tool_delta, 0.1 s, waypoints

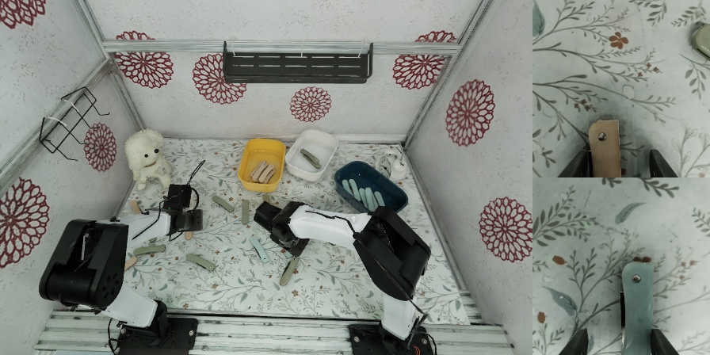R 75 768 358, 16 95 27, 80 3 -60, 49. L -263 778 445, -2 87 49, 100 -1 5, 46. Camera 792, -1 77 63, 100 1 0

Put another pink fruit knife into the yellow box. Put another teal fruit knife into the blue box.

R499512512495504499499 L497492501503500499501
